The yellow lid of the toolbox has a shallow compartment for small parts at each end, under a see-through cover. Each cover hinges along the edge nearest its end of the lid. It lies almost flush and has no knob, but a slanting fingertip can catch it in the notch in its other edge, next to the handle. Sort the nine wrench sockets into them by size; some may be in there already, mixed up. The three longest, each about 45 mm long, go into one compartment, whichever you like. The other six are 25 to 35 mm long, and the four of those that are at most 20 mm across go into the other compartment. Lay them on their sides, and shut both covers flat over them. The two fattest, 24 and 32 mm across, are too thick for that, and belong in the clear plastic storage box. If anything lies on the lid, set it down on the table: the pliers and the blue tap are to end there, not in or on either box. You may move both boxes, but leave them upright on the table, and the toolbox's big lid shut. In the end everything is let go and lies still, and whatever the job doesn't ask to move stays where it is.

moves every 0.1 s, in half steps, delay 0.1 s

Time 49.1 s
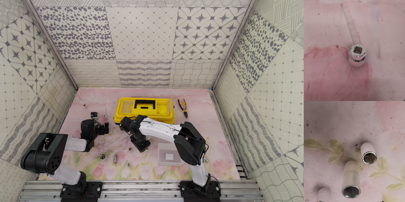C550 R486704334499600497565499424044 L418710380501553585600497500092

R500524512506502499500
R500524512506502499500
R503524510506502499500
R502522512506502499500
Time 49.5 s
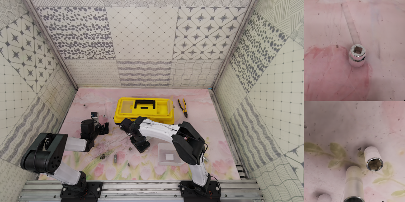C550 R486708334498600498565500424044 L418710380501553585600497500092

R502518512
R502516512
R502512512
R505510511
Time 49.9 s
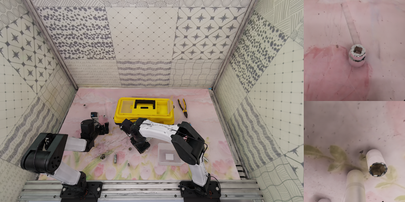C550 R485709335497600498565501424044 L418710380501553585600497500092

R505510511504502497500
R507508509505502495500
R507508509503502494500
R505506507
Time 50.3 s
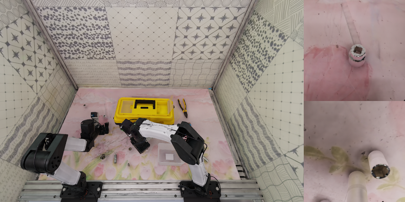C550 R485710335498600499565501424044 L418710380501553585600497500092

R503504506
R501498504
R501496504
R500496502
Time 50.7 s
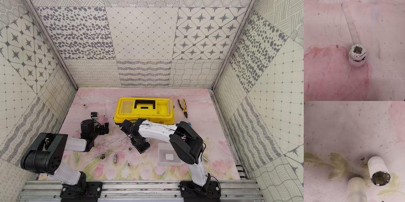C550 R486711335500600500564500423044 L418710380501553585600497500092

R500496502
R498496500
R498496500
R498496500
R498496502
R498496502
hold
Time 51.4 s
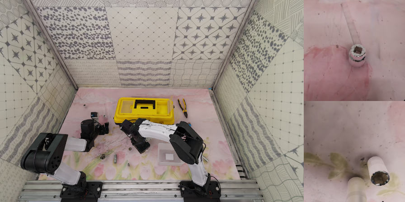C550 R486711336500600500564500423044 L418710380501553585600497500092

hold
hold
hold
R500500500500500502460
R498500500500500502460
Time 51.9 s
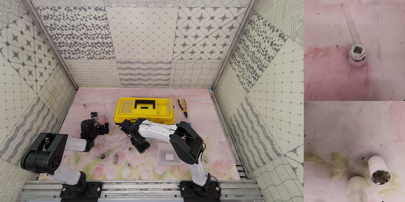C550 R486711336500600500564500423033 L418710380501553585600497500092

R498500498500498502478
R498500498500498500482
R498500498500500502482
R500500500500500502482
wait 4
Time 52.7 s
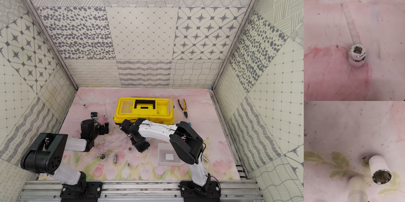C550 R486711336499600500564500423019 L418710380501553585600497500092

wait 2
R504472499502498500490
R508446499
R534410504514488498490
R555380511526480499490
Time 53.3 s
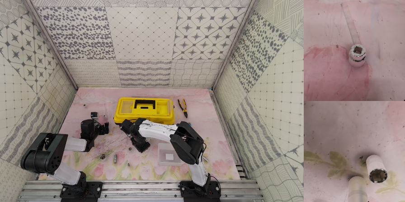C550 R486709335500600500565500424019 L418710380501553585600497500092

R581366516536472499490
R601374515541470493490
R613398516542470483490
R615414519543468479490
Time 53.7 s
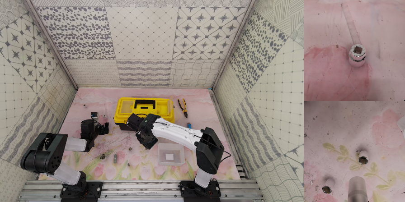C550 R496689336494599516572515433019 L418710380501553585600497500092

R599422531543468477490
R587422543545470478490
R562420564547470478490
R547420577549470478490
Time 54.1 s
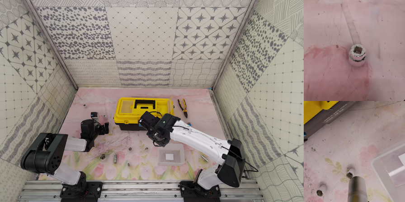C550 R510677338496594534582522448019 L418710380501553585600497500092

R522416600549472478490
R501406619553474481490
R486406625552476484490
R480420623548478484490
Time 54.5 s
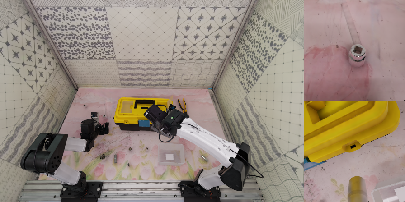C550 R515667350498586551590523463019 L418710380501553585600497500092

R480438608542482483490
R484446609545482480490
R488448609547482480490
R493452590542486485490
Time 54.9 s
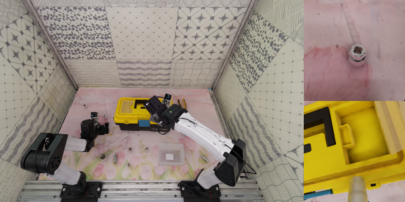C550 R513662363499577564595520477019 L418710380501553585600497500092

R500466581541488481490
R505482571539488479490
R506484563537490480490
R511480554536492484490
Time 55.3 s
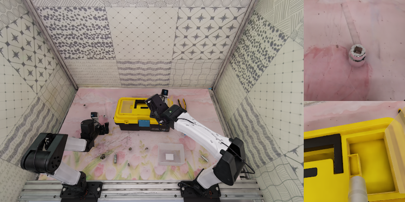C550 R514663372500568573598513488019 L418710380501553585600497500092

R510470546536492488490
R511468540534494490490
R512462536533496494490
R508458533531500498490
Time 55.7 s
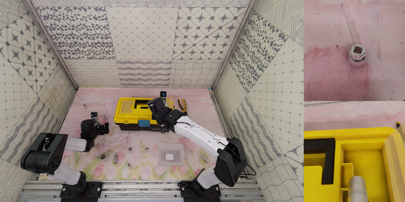C550 R516667376502562578600504495019 L418710380501553585600497500092

R509460527528500500490
R509462525526502499490
R513466522527502497490
R511464522524502499490
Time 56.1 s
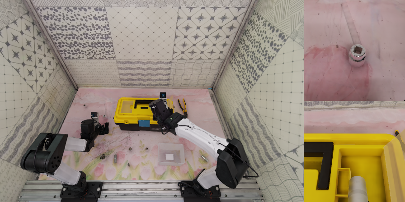C550 R517668377502558581600500498019 L418710380501553585600497500092

R507460521522504503490
R503454521519504506490
R504454519519506506490
R504456517517506506490
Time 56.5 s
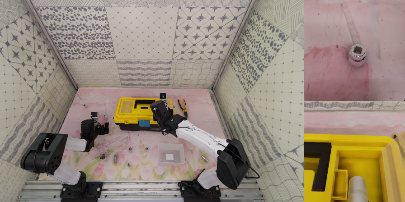C550 R517669378502556583600498499019 L418710380501553585600497500092

R504458517517506506490
R502464514513504506490
R503472510509504505490
R499484506506502503490
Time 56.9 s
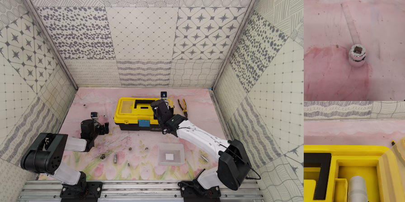C550 R518665379503551586600499497019 L418710380501553585600497500092

R498490504
R498492502
R496494501
R496494499
